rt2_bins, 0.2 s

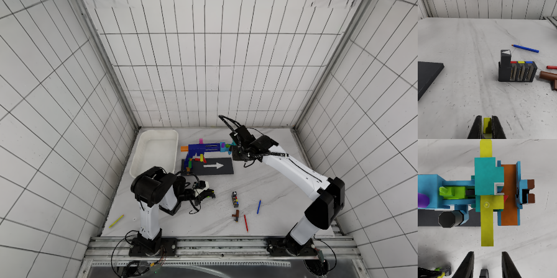R 350 -89 227, 52 5 -85, 3 -100 -4, 26. L 234 47 52, 19 -95 -25, -98 -20 -2, 6. Camera -120 61 893, 65 0 -76, 0 -100 0

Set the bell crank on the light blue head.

0 128 128 128 128 128 128 182 128 128 130 128 128 128 255
